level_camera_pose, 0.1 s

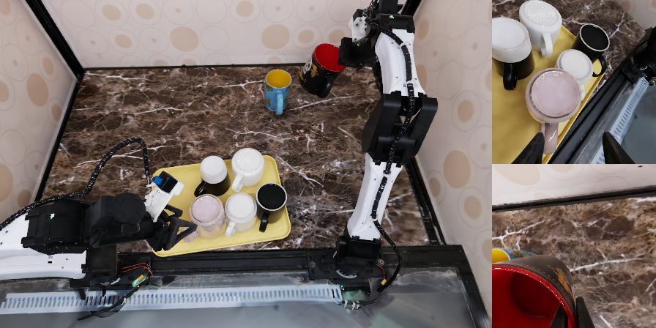R 279 619 713, -21 81 55, 97 23 4, 9. L -144 649 234, 68 65 34, 65 -33 -68, 53. Camera 821, -1 86 51, 100 1 0
R570655428479581555597523504009 L464662309568565534565467432053

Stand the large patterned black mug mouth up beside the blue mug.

R565664433494583555600501509000 L455672306553575541571489430054
